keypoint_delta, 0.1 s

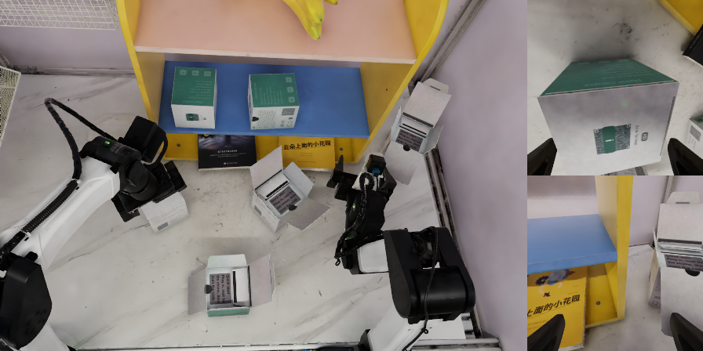R 296 848 435, 20 19 96, 98 2 -20, 94. L -164 843 337, 13 98 13, 85 -18 50, 93. Camera 950, 7 90 43, 100 -8 0

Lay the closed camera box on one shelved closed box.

R500500500 L516506513484512500477494490
